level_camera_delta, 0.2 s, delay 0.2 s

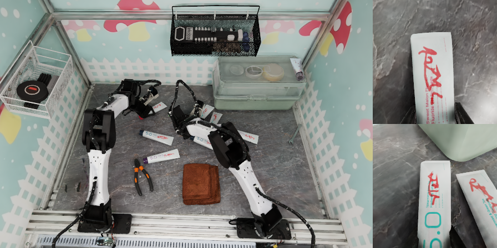R 67 955 669, 43 58 69, 86 -4 -50, 29. L -188 953 719, 44 84 32, 66 -6 -75, 33. Camera 970, 0 83 56, 100 0 0

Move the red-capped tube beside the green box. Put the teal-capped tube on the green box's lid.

R494473495503499502489 L498469509508501499487
